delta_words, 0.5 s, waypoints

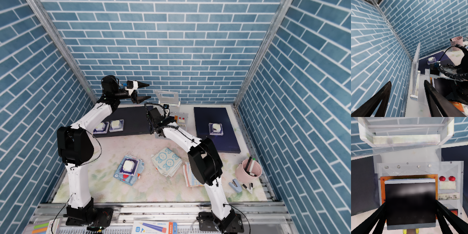R -50 667 514, 12 68 72, 99 -1 -16, 87. L -147 471 575, 98 1 18, 16 48 -86, 66. Camera 800, 1 77 64, 100 -1 0

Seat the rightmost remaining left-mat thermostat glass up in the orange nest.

R right 2 down 20 away 2 tipnear 2 tipright 1 close 40 L right 0 tipaway 0
